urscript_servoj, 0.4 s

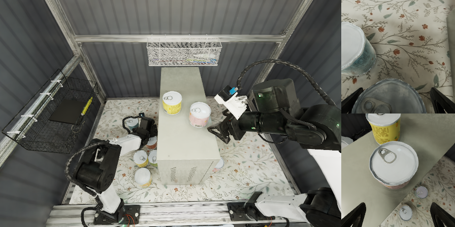R joints 37 77 114 -78 -5 -5, 229 -109 405, 52 53 -67, 71 -70 -1, 90. L joints -19 103 53 3 -19 -23, 433 206 48, 72 9 -69, 16 -99 4, 91. Camera -51 60 794, 63 -1 -77, -2 -100 -1
servoj([0.6516, 1.3511, 1.9916, -1.3691, -0.0912, -0.0816]) # right
rq_move(3) # right
servoj([-0.3403, 1.7915, 0.9185, 0.0532, -0.3333, -0.4003]) # left
rq_move(0) # left

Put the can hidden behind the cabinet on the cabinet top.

servoj([0.6514, 1.3511, 1.9890, -1.3692, -0.0912, -0.0817]) # right
rq_move(1) # right
servoj([-0.3579, 1.8037, 1.0076, -0.1377, -0.4124, -0.4991]) # left
